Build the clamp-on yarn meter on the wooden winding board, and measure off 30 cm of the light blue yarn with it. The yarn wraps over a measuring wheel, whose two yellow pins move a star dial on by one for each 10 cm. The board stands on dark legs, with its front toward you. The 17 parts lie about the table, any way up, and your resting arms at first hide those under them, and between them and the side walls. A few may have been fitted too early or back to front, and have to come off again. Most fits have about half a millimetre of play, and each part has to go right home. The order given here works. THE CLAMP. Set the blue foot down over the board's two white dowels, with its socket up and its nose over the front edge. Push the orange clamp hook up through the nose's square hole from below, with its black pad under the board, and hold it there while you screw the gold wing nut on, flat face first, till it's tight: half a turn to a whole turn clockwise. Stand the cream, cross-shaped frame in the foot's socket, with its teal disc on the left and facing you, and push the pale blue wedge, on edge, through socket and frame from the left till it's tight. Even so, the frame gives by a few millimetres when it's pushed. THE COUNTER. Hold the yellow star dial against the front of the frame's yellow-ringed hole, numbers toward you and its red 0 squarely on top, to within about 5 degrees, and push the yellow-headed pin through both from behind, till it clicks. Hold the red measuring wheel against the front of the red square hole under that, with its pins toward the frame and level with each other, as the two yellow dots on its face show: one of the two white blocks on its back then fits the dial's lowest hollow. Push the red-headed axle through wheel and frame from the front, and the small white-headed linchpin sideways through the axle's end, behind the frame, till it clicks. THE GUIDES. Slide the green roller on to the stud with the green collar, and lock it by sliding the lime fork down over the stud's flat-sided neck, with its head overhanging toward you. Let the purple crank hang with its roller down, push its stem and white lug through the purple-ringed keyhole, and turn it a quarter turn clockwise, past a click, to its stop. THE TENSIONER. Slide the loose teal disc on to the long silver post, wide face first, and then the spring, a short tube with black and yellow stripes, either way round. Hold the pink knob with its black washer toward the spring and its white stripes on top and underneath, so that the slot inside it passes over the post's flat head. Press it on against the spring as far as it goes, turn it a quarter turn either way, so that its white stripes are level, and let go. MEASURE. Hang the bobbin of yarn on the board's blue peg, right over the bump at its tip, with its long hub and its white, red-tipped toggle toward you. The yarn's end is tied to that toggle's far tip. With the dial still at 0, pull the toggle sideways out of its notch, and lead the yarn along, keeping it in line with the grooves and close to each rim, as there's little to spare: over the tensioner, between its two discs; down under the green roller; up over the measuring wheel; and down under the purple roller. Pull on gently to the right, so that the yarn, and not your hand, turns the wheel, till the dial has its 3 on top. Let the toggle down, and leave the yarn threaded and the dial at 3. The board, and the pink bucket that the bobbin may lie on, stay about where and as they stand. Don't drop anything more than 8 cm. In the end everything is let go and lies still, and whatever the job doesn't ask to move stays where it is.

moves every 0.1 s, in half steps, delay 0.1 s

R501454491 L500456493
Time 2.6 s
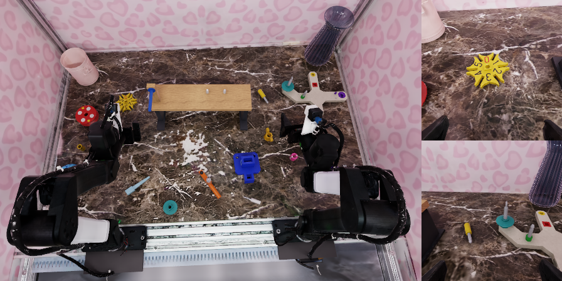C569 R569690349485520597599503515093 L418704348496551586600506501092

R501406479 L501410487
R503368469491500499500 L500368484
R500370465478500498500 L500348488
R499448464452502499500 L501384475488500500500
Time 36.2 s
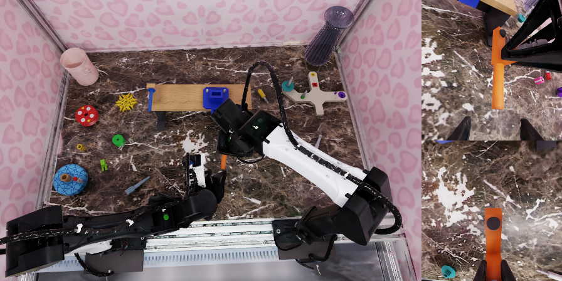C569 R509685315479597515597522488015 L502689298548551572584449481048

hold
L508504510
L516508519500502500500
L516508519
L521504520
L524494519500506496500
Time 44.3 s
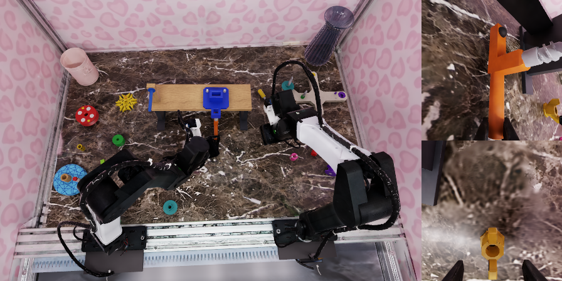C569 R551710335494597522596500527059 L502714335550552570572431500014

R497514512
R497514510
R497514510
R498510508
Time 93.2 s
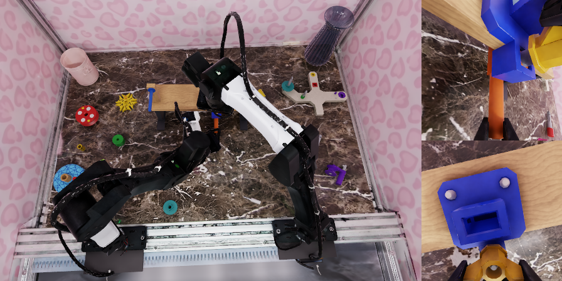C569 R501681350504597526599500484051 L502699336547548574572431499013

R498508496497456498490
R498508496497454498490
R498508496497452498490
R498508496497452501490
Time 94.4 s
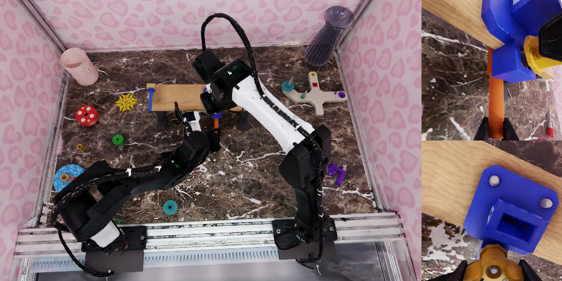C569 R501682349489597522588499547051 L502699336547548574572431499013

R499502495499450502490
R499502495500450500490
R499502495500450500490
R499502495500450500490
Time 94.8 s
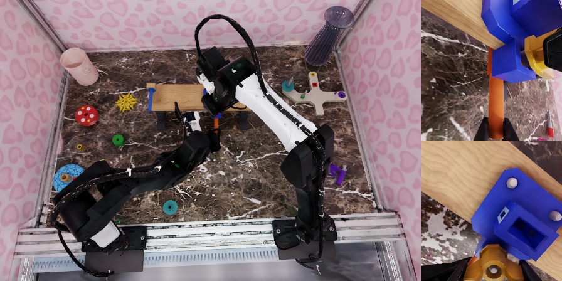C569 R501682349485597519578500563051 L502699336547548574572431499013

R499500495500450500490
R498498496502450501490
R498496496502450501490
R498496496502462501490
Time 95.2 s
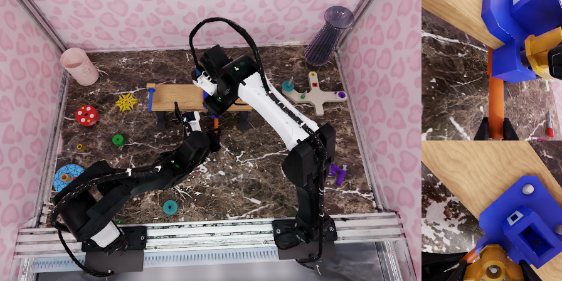C569 R501682349481597516562499579051 L502699336547548574572430499013

R498496496499476502490
R498496496499486502490
R498496499499492502490
hold
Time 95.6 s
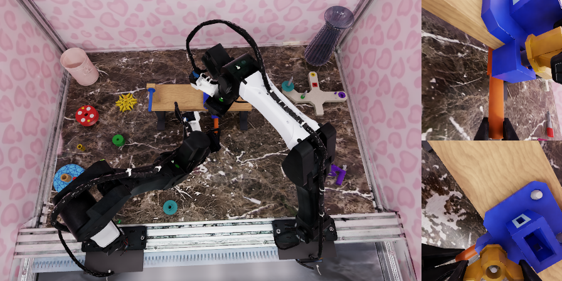C569 R501682349480597515554499584051 L502699336547548574572430499013

hold
hold
hold
hold
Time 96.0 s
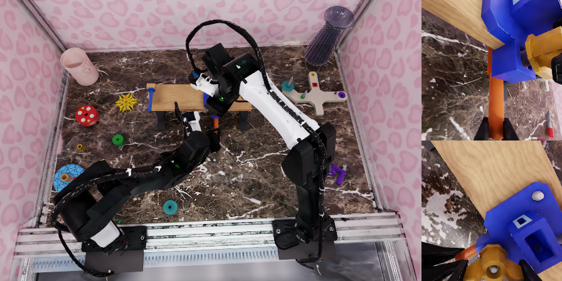C569 R501682349479597514553499585051 L502699336547548574572430499013

hold
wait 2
R500506496497512498490
R504514493495520497490
R505520491493524496490
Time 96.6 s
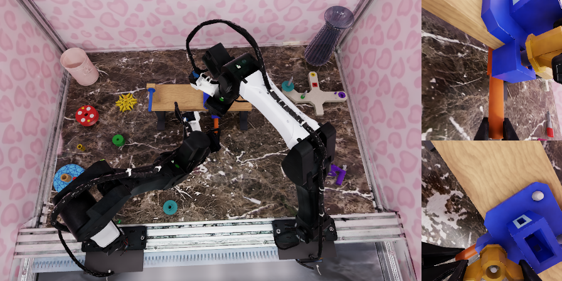C569 R501682349479597514555500583051 L502699336547548574572430499013

R508520495494536494490
R508520495496546495490
R508518495496554495490
R508518495497558493490
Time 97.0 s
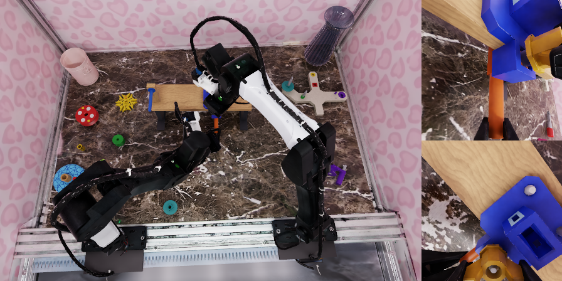C569 R501682349481597515569503572051 L502699336547548574572431499013

R508518495498560492490
R509518494500562493490
R506518494500564493490
R506518494500564493490
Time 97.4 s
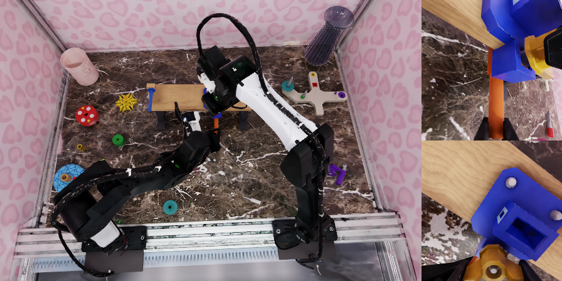C569 R501682349486597519586502551051 L502699336547548574572430499013

R506518494499564495490
R506518494497562493490
R506518494497562493490
R506518494497562493490
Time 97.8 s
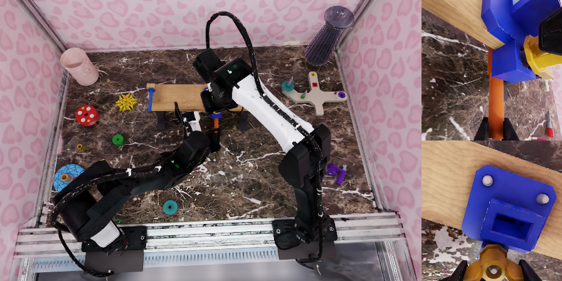C569 R501682350493597522597502525051 L502699336547548574572430499013

R506518494500564493490
R506518494500564493490
R503518495500562493490
R503516495499562495490
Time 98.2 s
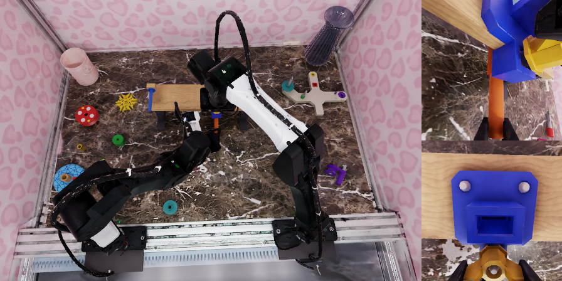C569 R501682350500597523600501496051 L502699336547548574572430499013

R503516495499562495490
R503516495499562495490
R502516497501562494490
R502516497501562494490
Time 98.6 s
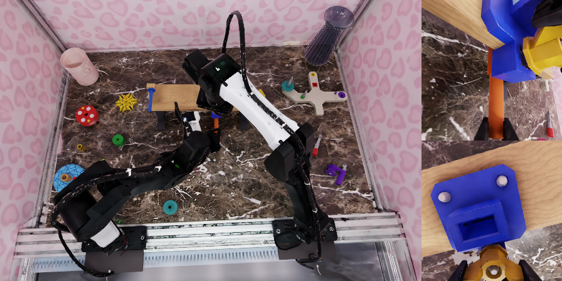C569 R502682350507598520595500468051 L502699336547548574572430499013

R501512498505562496490
R501508498508562498490
R500504500511560502490
R501500503514560504490
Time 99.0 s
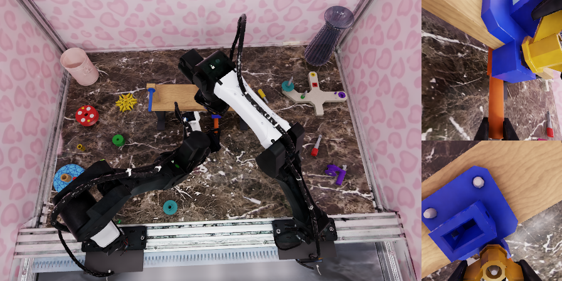C569 R502682350512598518582501442051 L502699336547548574572430499013

R501500503512544503490
R498500503510528499490
R498500503509514496490
R498500503508508495490
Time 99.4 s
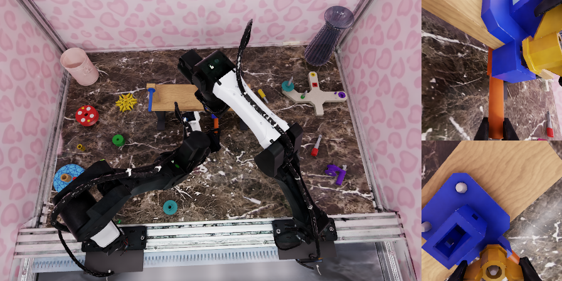C569 R502682350513598518571504429051 L502699336547548574572430499013

R500500504508506495490
R498500503508504495490
R500500504508502495490
R500500504507500497490
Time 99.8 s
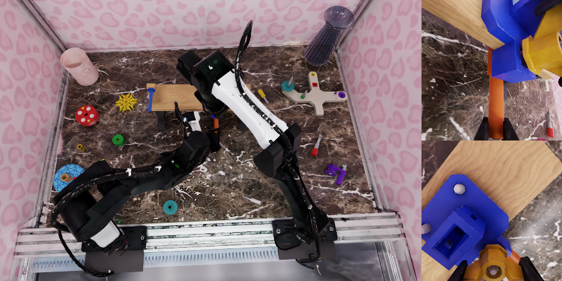C569 R502682350514597519569504428051 L502699336547548574572430499013

R500500504
R500500504
R500500504
R500500504
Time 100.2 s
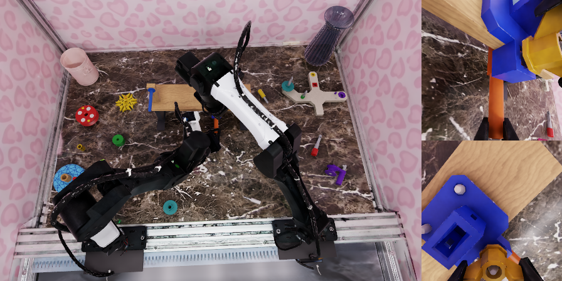C569 R502682350515597520569504428051 L502699336547548574572431499013

R500500504503500499516
R500500504502500501516
R499500502502500501512
R502498508
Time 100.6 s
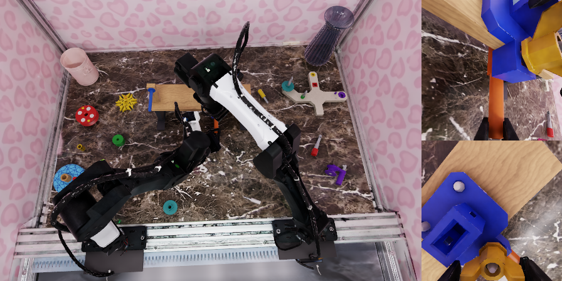C569 R500683350515597521570505429066 L502699336547548574572431499013

R505496508
R510490499
R510466492502500504500
R508444491506498509500
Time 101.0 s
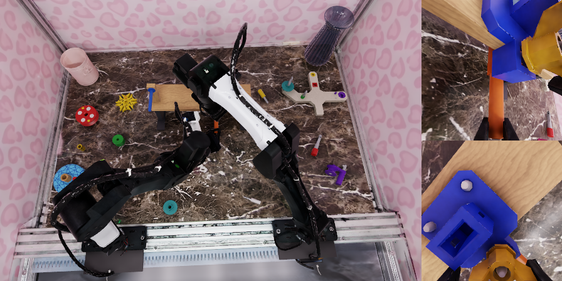C569 R500683351514596523570507429066 L502699336547548574572431499013

R505444491506482509510
R505452491506466506510
R505470491502452501505
R500484493499444497500
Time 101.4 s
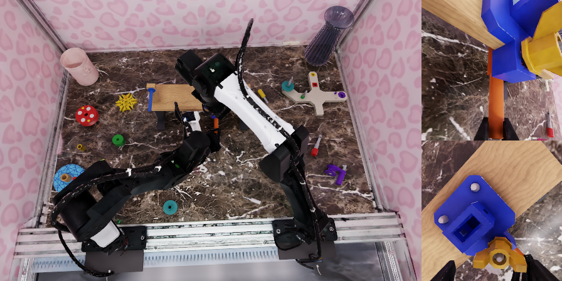C569 R501678350510596528576511436075 L502699336547548574572431499013

R493492496498440496500
R490492494497438498500
R491488492497436498500
R492484490497436501500
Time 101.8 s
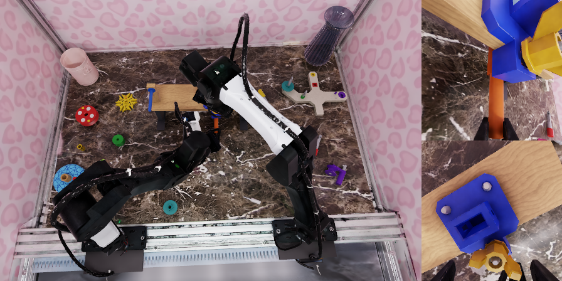C569 R502679350506596529591506459075 L502699336547548574572431499013

R492482490497436501500
R492482490497436501500
R489484491497436501500
R490488489497434501500
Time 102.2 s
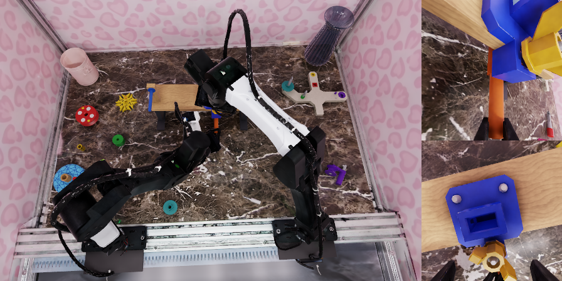C569 R502678351500596529599504485075 L502699336547548574572431499013

R489488487497434501500
R489486487497434501500
R487484487497434501500
R487484487497434501500
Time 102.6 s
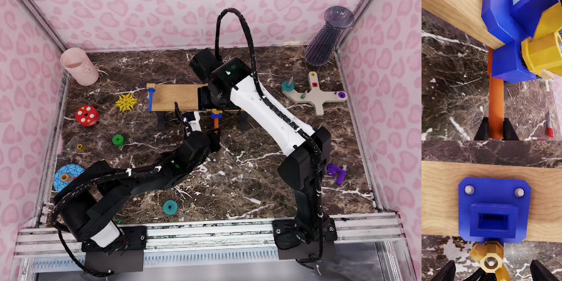C569 R502678351495596528599502513075 L502699336547548574572431499013

R489486487497434501500
R491486485497434501500
R492486483497434501500
R489484484497434501500
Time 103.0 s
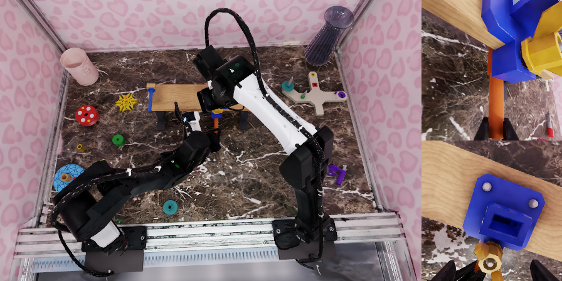C569 R502679351490596525591499541075 L502699336547548574572431500013

R488484481497434501500
R488484481496434502500
R490484482496450502500
R489484484495466504500
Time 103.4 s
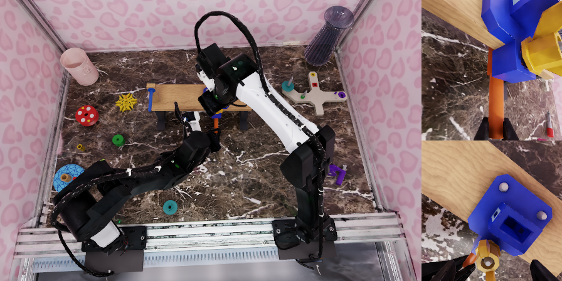C569 R502679351487597522576496564075 L502699336547548574572431500013

R489484484496480507500
R489486484496488507500
R489488484493490507500
R491488485493492507500
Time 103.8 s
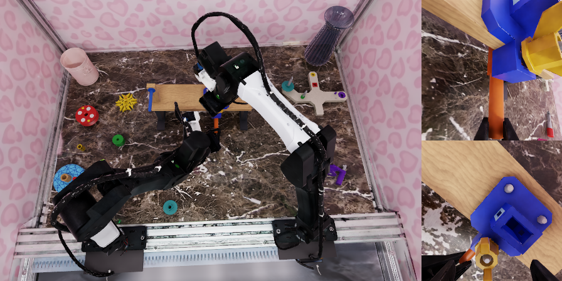C569 R502678350485597522574496568075 L502699336547548574572431500013

R493488489494494506500
R494492491497496505500
R497496493
hold
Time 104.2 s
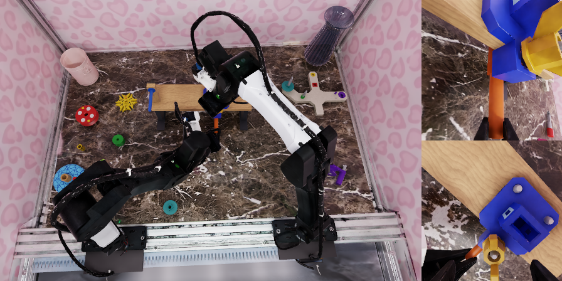C569 R501677349482597519571500570075 L502699336547548574572431500013

hold
hold
hold
R503500499501502498460
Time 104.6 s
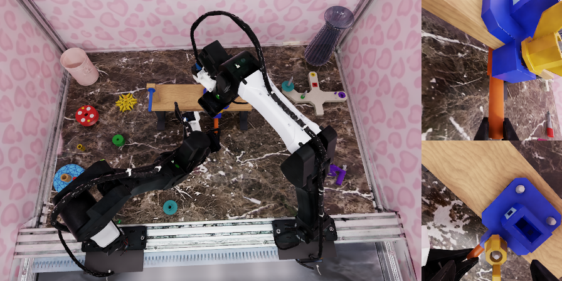C569 R500677349482596519571500570075 L502699336547548574572431500013

R503500499501502498460
R502500501501502498479
hold
hold
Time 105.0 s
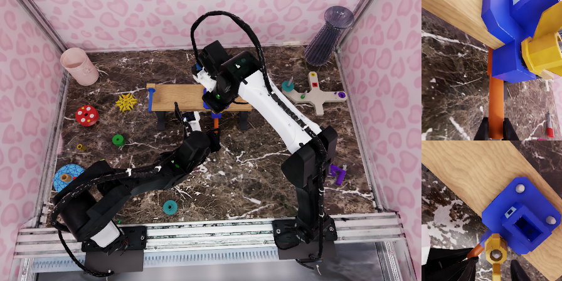C569 R501677348482597519571500570036 L502699336547548574572431500013

hold
R504512500
R504522500
R503528502501500498500
R498520508
R495514511506500501500
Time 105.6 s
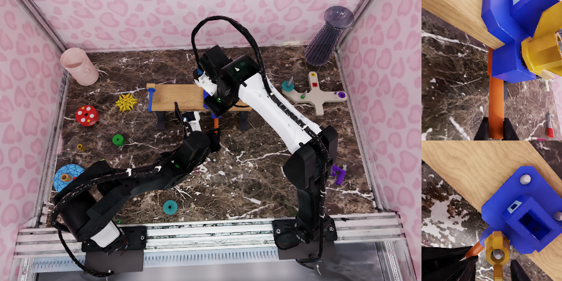C569 R502681347484597517571500570036 L502699336547548574572431500013

R494512513506500501500
R493508512506500501500
R492508514506500501500
R493512512
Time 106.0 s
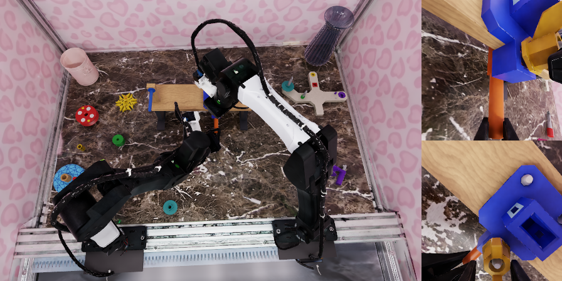C569 R502683348484597518572499570036 L502699336547548574572431500013

R494512510
R495508509
R495502509
R496502507
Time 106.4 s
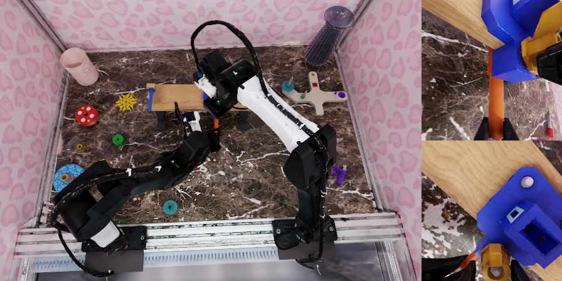C569 R502684348484597519572499570036 L502699336547548574572431500013

R496502507502500501476
R499502506502500501476
R498502503502500501487
R496502502502498501489
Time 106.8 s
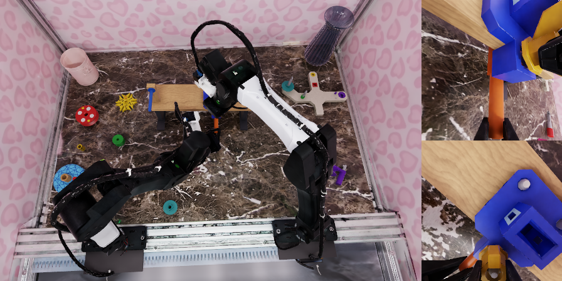C569 R502684349484597520572498570023 L502699336547548574572431500013

R496502502501498503489
R496502502499500502489
R498502503
R496502502
hold
R496502502
R497502501
R497502501
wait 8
R499500502499514502490
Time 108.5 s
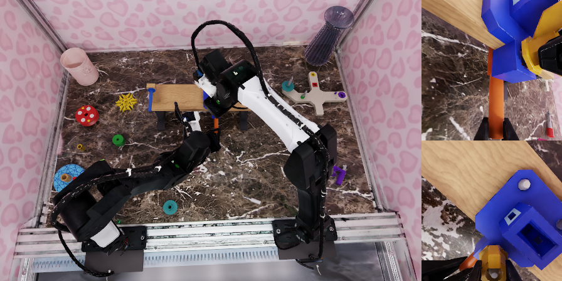C569 R502684349483597520572498570023 L502699336547548574572431500013

R498500499498530503490
R500500500498546503490
R503500502499554502490
R502500501500558500490
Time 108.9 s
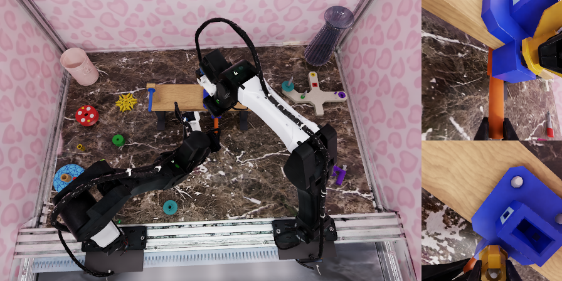C569 R502684349484597520582502557023 L502699336547548574572431500013

R502502501501558498490
R502502501499560497490
R502502501499560497490
R502502501500560496490
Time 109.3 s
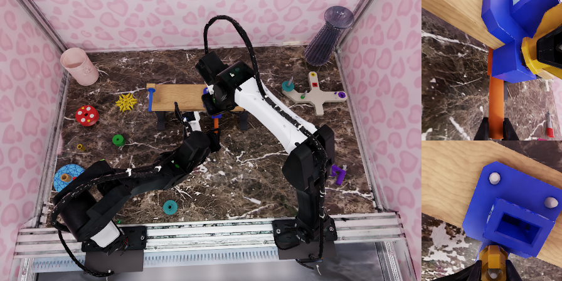C569 R501684349490597522594502533023 L502699336547548574572431500013

R502502501502560497490
R502502501502560497490
R502502501502560497490
R502502501502560497490
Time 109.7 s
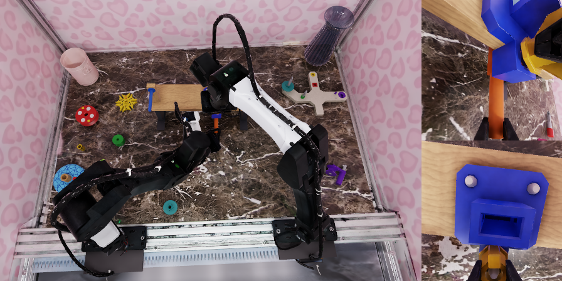C569 R501684349497597523600502505023 L502699336547548574572431500013

R502502501503560495490
R502502501503560495490
R502502501503560495490
R502502501505560496490
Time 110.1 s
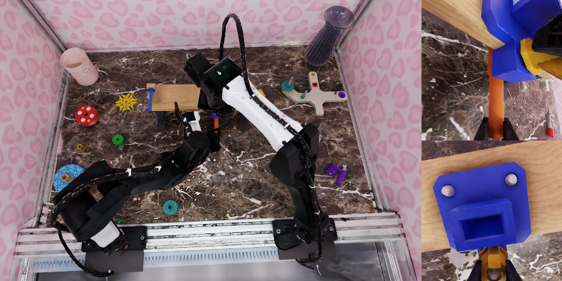C569 R501684349505598522597501477023 L502699336547548574572431500013

R502502501505560496490
R502502501505560496490
R503502502505560496490
R502502501508558498490
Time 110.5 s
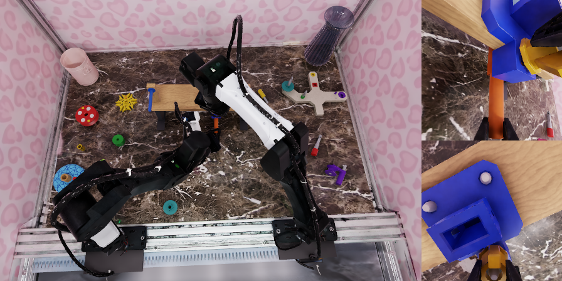C569 R501684350511598518587500451023 L502699336547548574572431500013

R502502501510558499490
R502500501510542499490
R503500502509526496490
R503500502508514495490
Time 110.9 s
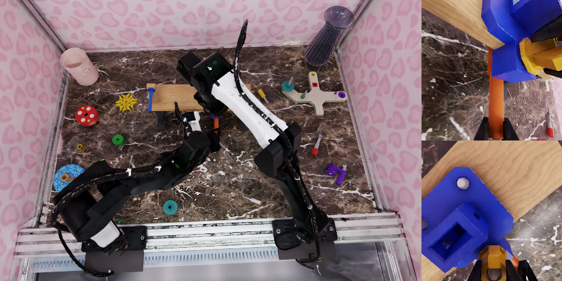C569 R501684350513598517574502432023 L502699336547548574572431500013

R502500501506506494490
R502500501506504494490
R503500502506502494490
R502500501506500494490
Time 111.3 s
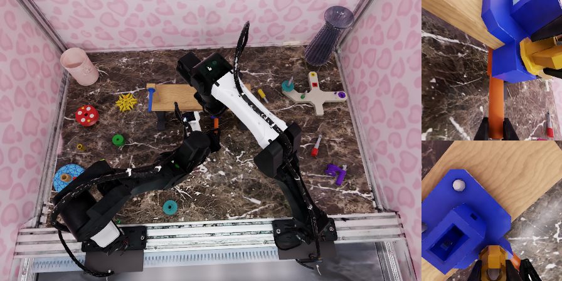C569 R501684350514597518572503430023 L502699336547548574572431500013

R503502502503500495490
hold
hold
hold
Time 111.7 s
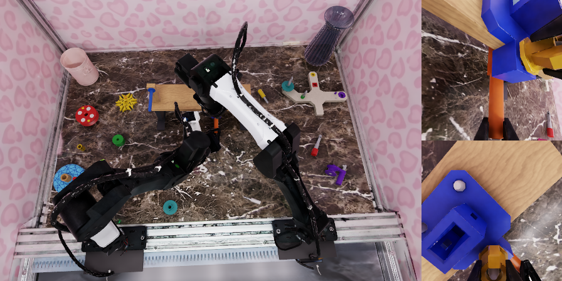C569 R501684350515597519572502430023 L502699336547548574572431500013

R502500501501500498516
R502500501501500498516
R503500499501500498512
R509502494
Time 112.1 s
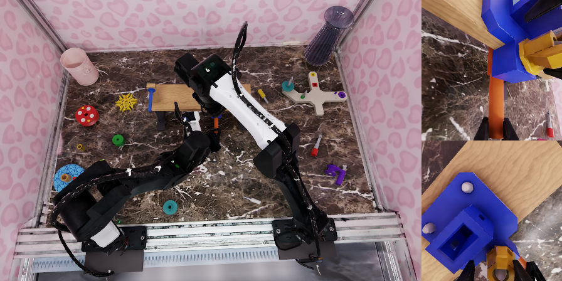C569 R500684351514597522572505430038 L502699336547548574572431500013

R508502491495500497500
R507498493
R505474491500498504500
R503450490503496511500
R502442489503484514537
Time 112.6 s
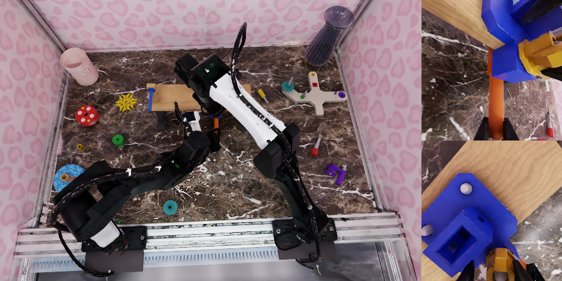C569 R501685351515596522572505430038 L502699336547548574572431500013

R502434489503472514537
R500442496505458510519
R494458506506448509500
R496476502502442504500
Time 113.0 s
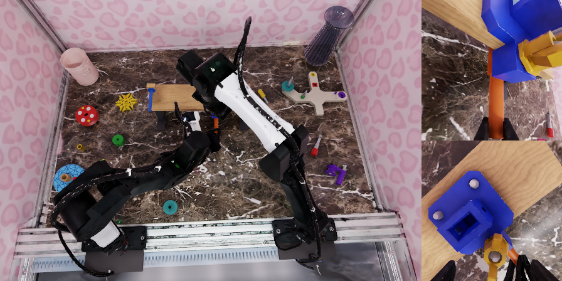C569 R501678349509596525581507442075 L502699336547548574572430500013

R493482503502438504500
R493478503502438504500
R493472503504438505500
R492468505505436508500
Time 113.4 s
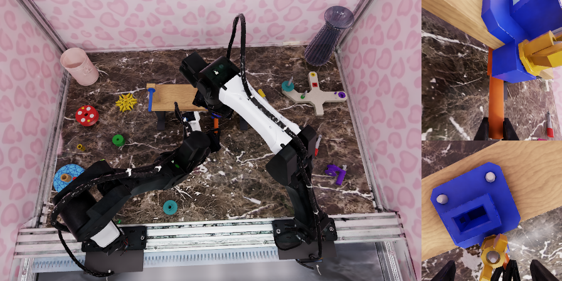C569 R501680349506597525594503467075 L502699336547548574572430500013

R492470502505436508500
R493470503503436507500
R492470502504436505500
R492472502504436505500
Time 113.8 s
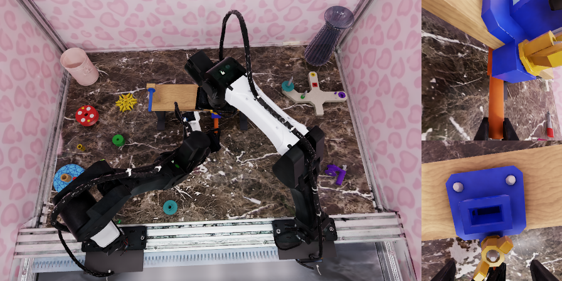C569 R501679349499597525600502499075 L502699336547548574572430500013

R492474498504434505500
R492472498504434505500
R493470500505436508500
R493470500505436508500
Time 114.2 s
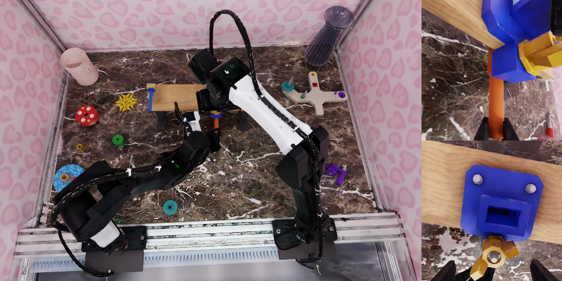C569 R501680349494597523597500525075 L502699336547548574572430500013

R492472498503436507500
R492472498504434505500
R490470497504434505500
R490470497503434507500
